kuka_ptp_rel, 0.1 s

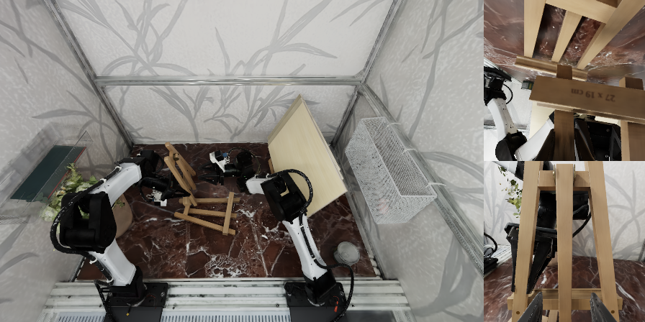R joints 30 139 89 61 -68 10, 401 112 183, -16 98 8, 99 16 1, 45. L joints -2 101 75 -58 51 -106, 327 162 153, 2 -78 -63, 98 14 -14, 18. Camera -119 -57 880, 64 0 -77, 0 -100 0

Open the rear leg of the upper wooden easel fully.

R: GRIP(45.7)
L: GRIP(3.2)
